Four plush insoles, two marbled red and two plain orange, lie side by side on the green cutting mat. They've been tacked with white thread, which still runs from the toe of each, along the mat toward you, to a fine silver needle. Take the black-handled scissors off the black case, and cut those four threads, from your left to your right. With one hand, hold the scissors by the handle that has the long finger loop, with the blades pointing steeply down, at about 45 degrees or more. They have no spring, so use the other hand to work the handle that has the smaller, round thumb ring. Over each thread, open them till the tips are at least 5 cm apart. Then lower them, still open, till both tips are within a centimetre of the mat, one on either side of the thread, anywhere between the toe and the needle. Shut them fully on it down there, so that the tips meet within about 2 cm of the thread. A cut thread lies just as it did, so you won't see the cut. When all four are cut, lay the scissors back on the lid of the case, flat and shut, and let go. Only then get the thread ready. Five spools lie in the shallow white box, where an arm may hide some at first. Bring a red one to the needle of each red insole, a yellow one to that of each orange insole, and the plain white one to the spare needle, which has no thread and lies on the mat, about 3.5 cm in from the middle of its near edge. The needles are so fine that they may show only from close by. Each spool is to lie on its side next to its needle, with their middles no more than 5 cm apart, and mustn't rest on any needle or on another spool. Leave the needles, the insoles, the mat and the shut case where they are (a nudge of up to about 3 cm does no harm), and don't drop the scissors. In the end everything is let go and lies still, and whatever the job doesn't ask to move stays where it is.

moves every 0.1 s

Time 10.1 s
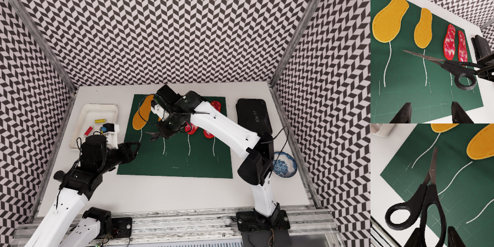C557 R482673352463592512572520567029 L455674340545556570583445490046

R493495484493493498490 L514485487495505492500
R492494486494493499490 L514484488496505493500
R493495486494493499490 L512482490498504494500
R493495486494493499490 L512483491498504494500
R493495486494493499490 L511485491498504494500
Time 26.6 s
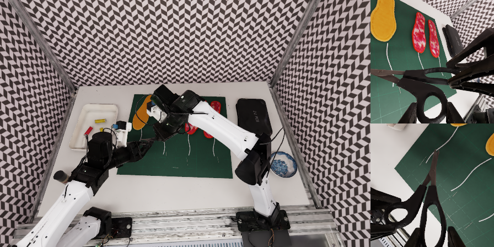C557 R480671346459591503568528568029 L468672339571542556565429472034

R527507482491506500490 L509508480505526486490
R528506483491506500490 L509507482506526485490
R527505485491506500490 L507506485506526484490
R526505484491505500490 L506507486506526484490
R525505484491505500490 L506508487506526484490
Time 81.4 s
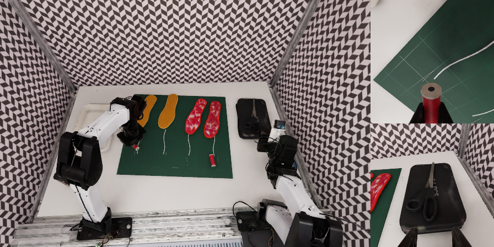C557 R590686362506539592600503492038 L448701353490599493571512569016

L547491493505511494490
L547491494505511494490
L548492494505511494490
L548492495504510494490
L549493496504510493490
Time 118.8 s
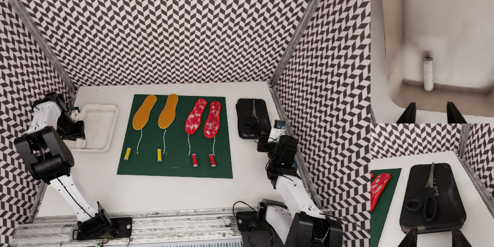C557 R590686362506539592600503492038 L384702362500600502599500513036

L494497508504500501500
L498499504
L499500502
hold
hold
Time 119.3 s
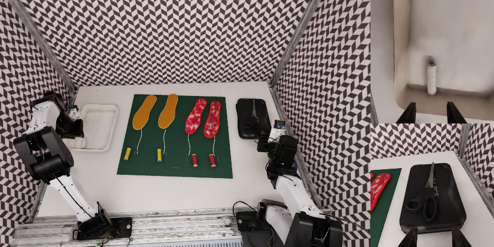C557 R590686362506539592600503492038 L382702364499600505599500513036

hold
L500509500
L500517500
L500524500499499500500
L502528497
L502527496
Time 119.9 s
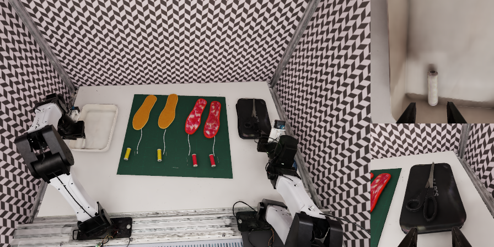C557 R590686362506539592600503492038 L382707365499600505599500513036

L502520496
L502516497
L502514497
L503515495
L503517494498498499500
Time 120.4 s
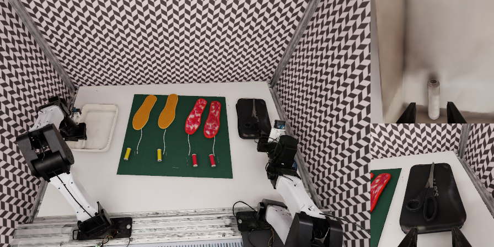C557 R590686362506539592600503492038 L382711365499600506599501513036

L503517494497498499500
L503515495498498499500
L503512494498498499500
L504509493498498499500
L504507493498498499500
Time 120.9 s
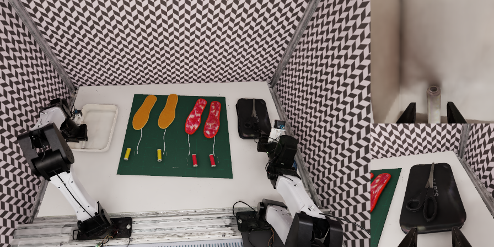C557 R590686362506539592600503492038 L381714366499600506599501513036

L504506493498498499500
L504506493497498499500
L504506493497498499500
L504505494
L503504495
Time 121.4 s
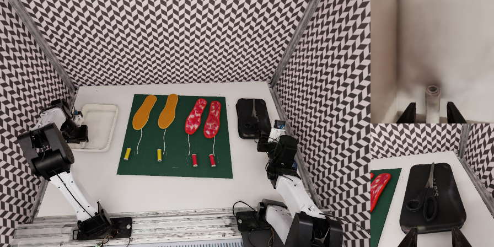C557 R590686362506539592600503492038 L382715365499600505599500514036

L502502497
hold
hold
hold
L500500499500500500464
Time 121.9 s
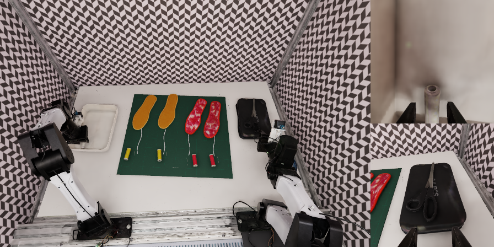C557 R590686362506539592600503492038 L382715364499600505599500515026

L500500499500500500464
L499500500500500501485
L500500500500501500487
L500500500500500500487
L499500499500500500487
L500487500
L500475500
L500461501
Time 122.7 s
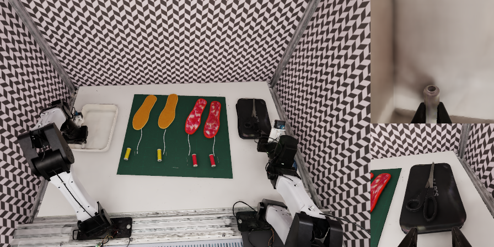C557 R590686362506539592600503492038 L383714363500600503599499515015

L499448503
L506445502503498502490
L515445497502496502490
L527456492502493501490
L537466493502491501490
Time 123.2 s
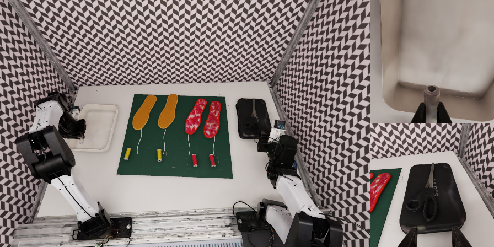C557 R590686362506539592600503492038 L386703363501600502598499518015

L541477492503488501490
L543486488502486501490
L541489489502485501490
L538488493504484502490
L537487496505483502490
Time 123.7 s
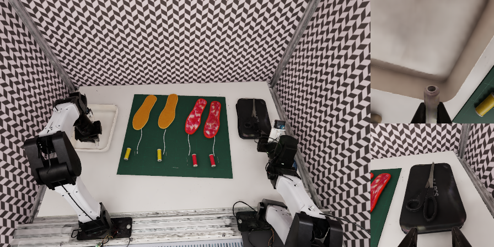C557 R590686362506539592600503492038 L406701358502600499595499531015

L536488496505483502490
L537488496505483502490
L537489496505483502490
L537489495505483502490
L537490495505483502490
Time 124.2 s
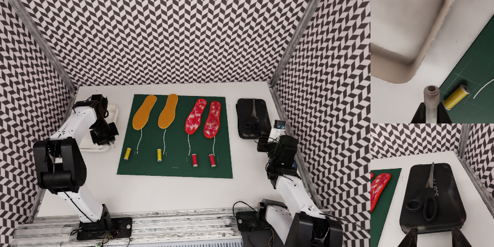C557 R590686362506539592600503492038 L423701355501600499589500546015

L537490495505483502490
L537490496505483502490
L537490496506482502490
L537490495506482502490
L537490494505482501490
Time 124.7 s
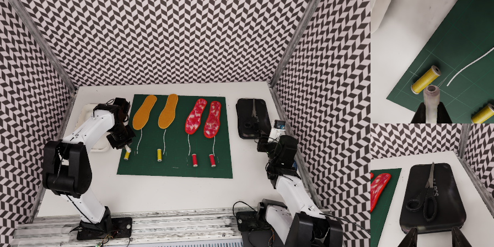C557 R590686362506539592600503492038 L440702351500600499581501559015

L537490495505482501490
L537491495505482501490
L537492495505482501490
L538493495504482501490
L538493496504482501490
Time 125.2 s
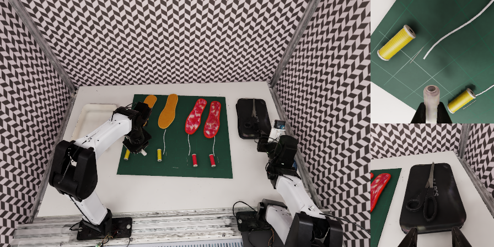C557 R590686362506539592600503492038 L455701348499600499571501570015

L539494498504482501490
L539495499504483501490
L539495498503483501490
L539495498503482500490
L540494497503482500490
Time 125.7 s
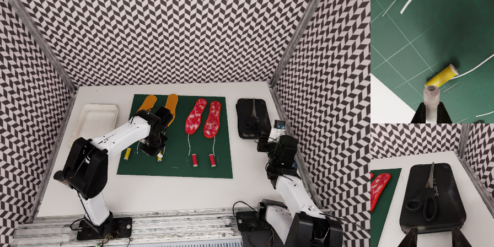C557 R590686362506539592600503492038 L473702344499600500557500582015

L540495496502483501490
L540495495502483501490
L539495494502483501490
L534500493501484501490
L530503494501485501490
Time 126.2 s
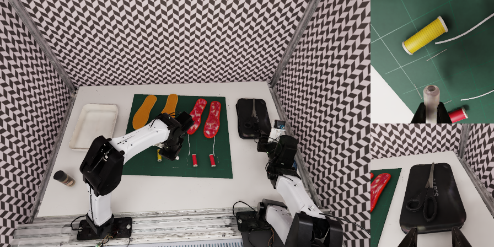C557 R590686362506539592600503492038 L490704342500600501543499590015

L518503497501488502490
L510508500501492502490
L505510503502494501490
L504511504503496500490
L503513503502498500490
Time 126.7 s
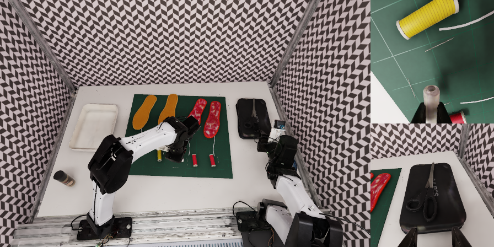C557 R590686362506539592600503492038 L494708341499600500535500594015

L501513502
L501511502
L501510501
L500509501
L500509501
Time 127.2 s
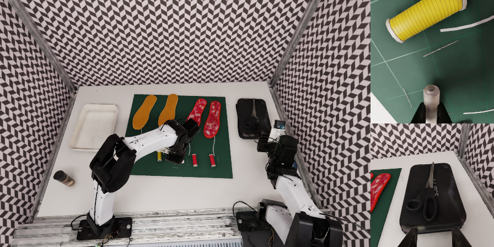C557 R590686362506539592600503492038 L494713341499600501535500594015

L500510501
L500507501
L500504501
hold
hold
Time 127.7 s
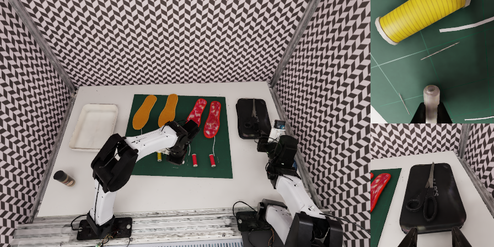C557 R590686362506539592600503492038 L495715341500600501535499594015

hold
hold
L499501500501500502524
L499500500501500502524
L499500499501500501519
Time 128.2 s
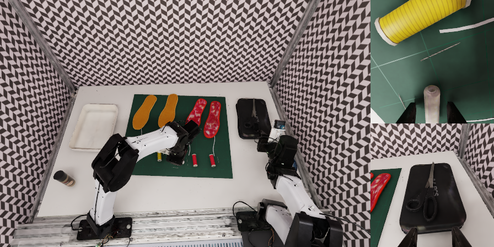C557 R590686362506539592600503492038 L495715341499600501535499594036

hold
hold
hold
L499487500
L500476500
L499463500
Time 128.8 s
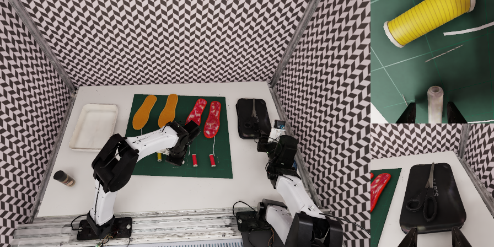C557 R590686362506539592600503492038 L494714341497600501535501594037

L500452502
L492449500
L483449498
L472455497
L466461497
